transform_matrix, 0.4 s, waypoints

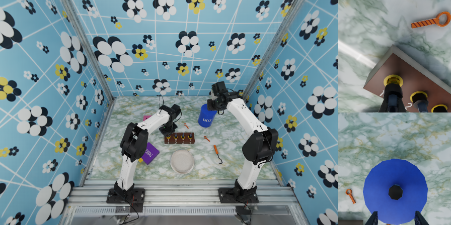R 470 -209 209, 53 0 -85, 0 -100 0, 41. L 343 72 76, 2 -1 -100, 61 -79 2, 11. Camera -116 65 884, 62 0 -78, 0 -100 -1
right matrix: 0.847 0.003 0.531 0.470 0.005 -1.000 -0.003 -0.209 0.531 0.005 -0.847 0.209; gripper: 0.041
left matrix: 0.790 0.612 0.023 0.343 0.613 -0.790 -0.014 0.072 0.010 0.025 -1.000 0.076; gripper: 0.011

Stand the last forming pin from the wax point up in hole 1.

right matrix: 0.847 0.003 0.531 0.471 0.005 -1.000 -0.003 -0.209 0.531 0.006 -0.847 0.209; gripper: 0.042
left matrix: 0.939 -0.344 0.023 0.344 -0.344 -0.939 -0.003 0.072 0.023 -0.005 -1.000 0.065; gripper: 0.008
